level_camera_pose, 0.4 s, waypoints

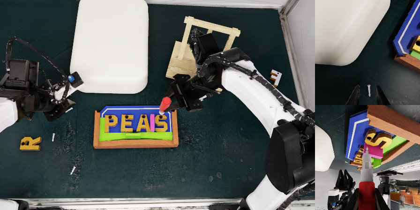R 75 725 301, -65 75 -17, 36 10 -93, 23. L -211 794 337, 44 82 37, 53 10 -84, 26. Camera 860, 6 92 38, 100 -7 0
R519681325435575483536510407023 L447698334544582537553510416026

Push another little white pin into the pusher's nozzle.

R519681325435575483536510407000 L442706331532590529560505420026
